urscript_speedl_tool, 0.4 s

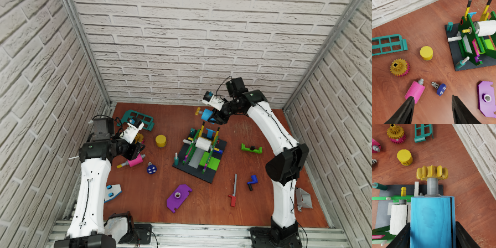R 145 664 565, -52 80 30, 42 -7 91, 53. L -173 656 400, 38 73 57, 84 0 -55, 49. Camera 905, 3 79 61, 100 -4 0

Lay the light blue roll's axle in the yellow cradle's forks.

speedl(in_tool([-0.031, 0.006, 0.032, 0.04, -0.08, 0.03]), a=5) # right
rq_move(141) # right
speedl(in_tool([0.000, 0.000, 0.000, 0.00, 0.00, 0.00]), a=5) # left
rq_move(119) # left
